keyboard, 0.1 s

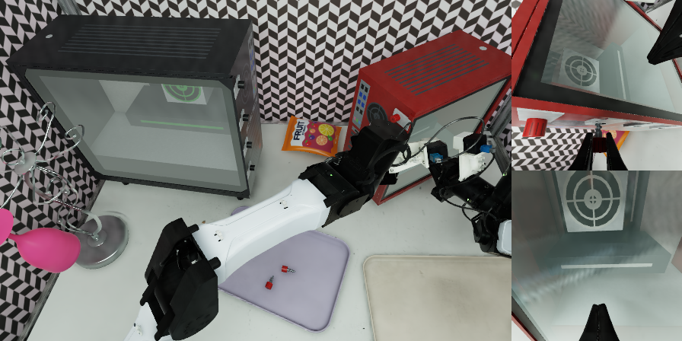R 344 573 471, -46 11 88, 89 2 46, 0. L 222 487 447, 50 34 79, 24 82 -51, 13. Camera 725, -6 78 62, 100 8 0

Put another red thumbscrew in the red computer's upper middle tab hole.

L> d3 w1 x7
